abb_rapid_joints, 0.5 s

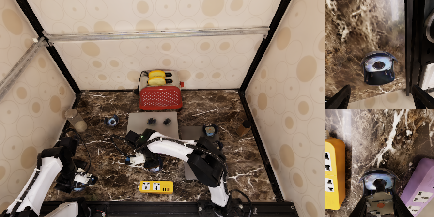R joints 58 110 84 -64 1 -40, 200 -5 73, 3 0 -100, 99 13 3, 38. L joints 3 63 42 -72 -10 111, 133 348 86, -8 17 -98, -95 28 13, 92. Camera -110 -72 903, 61 0 -79, -4 -100 -3
T_ROB_R: MoveAbsJ [58.2,110.2,84.4,-63.8,1.4,-40.4], vmax, fine, tool0;
T_ROB_R: g_MoveTo 37.7;
T_ROB_L: MoveAbsJ [2.6,63.0,42.1,-72.1,-10.1,111.3], vmax, fine, tool0;
T_ROB_L: g_MoveTo 92.2;

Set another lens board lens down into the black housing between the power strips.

T_ROB_R: MoveAbsJ [58.1,111.2,83.3,-62.5,1.2,-39.8], vmax, fine, tool0;
T_ROB_R: g_MoveTo 27.1;
T_ROB_L: MoveAbsJ [2.6,63.1,42.1,-72.1,-10.1,111.3], vmax, fine, tool0;
T_ROB_L: g_MoveTo 92.8;
